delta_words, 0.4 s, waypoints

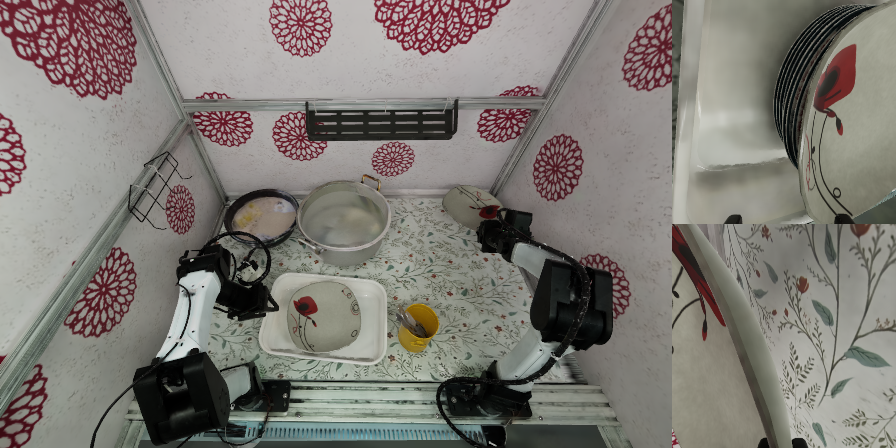R 471 743 588, 2 62 78, -3 78 -62, 6. L -198 710 304, 52 86 6, 85 -52 11, 40. Camera 857, -2 76 64, 100 2 0

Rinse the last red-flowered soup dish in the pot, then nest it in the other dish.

R left 16 up 18 near 11 tipaway 0 close 6 L left 1 down 1 tipaway 1 open 1
